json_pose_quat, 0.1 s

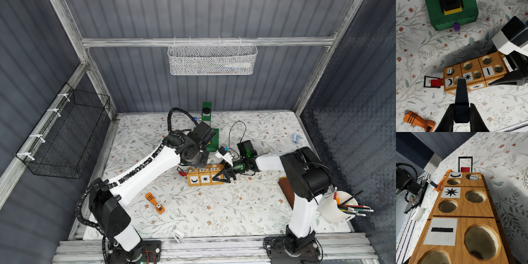R 288 -28 69, -13 93 -35, 82 -9 -56, 71. L 280 55 210, 36 -13 -92, -34 -94 0, 17. Camera -122 54 880, 63 -1 -77, -2 -100 -1
{"right": {"position": [0.288, -0.028, 0.069], "rotation": [0.525, -0.707, -0.421, -0.217], "gripper": 0.071}, "left": {"position": [0.280, 0.055, 0.210], "rotation": [0.034, 0.966, -0.168, 0.194], "gripper": 0.017}}

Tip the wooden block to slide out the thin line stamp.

{"right": {"position": [0.287, -0.029, 0.086], "rotation": [0.576, -0.750, -0.304, -0.118], "gripper": 0.029}, "left": {"position": [0.280, 0.056, 0.210], "rotation": [0.035, 0.966, -0.168, 0.195], "gripper": 0.000}}
